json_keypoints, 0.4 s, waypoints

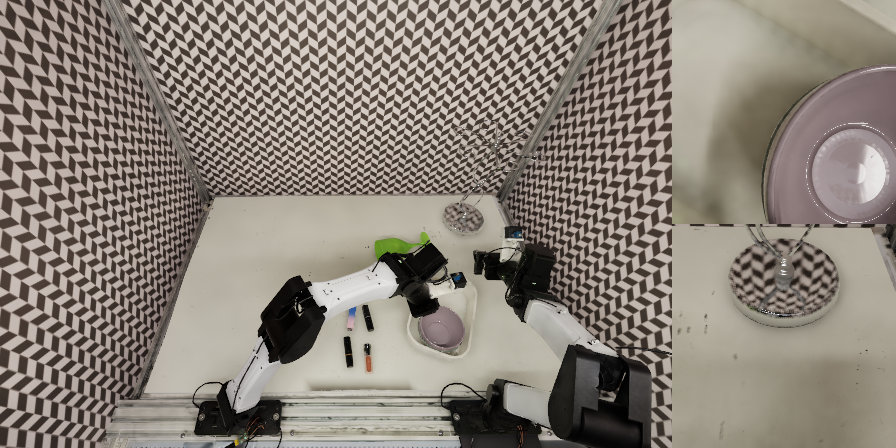R 374 -375 143, 87 -5 -49, -5 -100 3, 94. L 240 -178 103, 3 -52 -85, -99 -14 5, 22. Camera -110 59 876, 63 1 -77, 0 -100 -2
{"right": {"points": [270.3, -368.2, 202.6, 377.0, -317.9, 141.6, 371.8, -431.7, 144.9]}, "left": {"points": [236.4, -115.7, 205.5, 219.2, -180.8, 104.0, 260.4, -175.0, 101.9]}}

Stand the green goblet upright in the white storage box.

{"right": {"points": [282.6, -326.0, 217.3, 376.2, -273.0, 139.4, 388.0, -384.3, 161.1]}, "left": {"points": [245.4, -65.0, 269.5, 228.8, -146.3, 180.4, 269.2, -138.0, 175.0]}}
